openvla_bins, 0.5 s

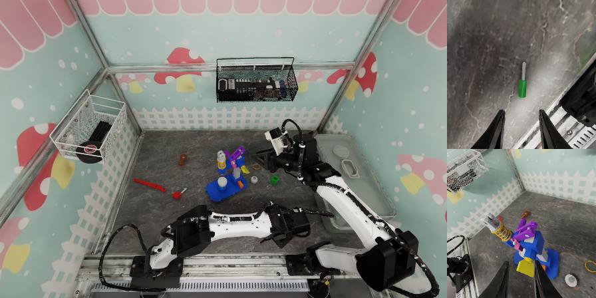R 130 27 739, -80 -13 59, 60 -30 74, 27. L 217 334 768, 26 44 86, 60 63 -50, 38. Camera 883, 0 -63 -78

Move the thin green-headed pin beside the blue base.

128 128 128 128 128 128 75 134 132 138 122 128 134 100
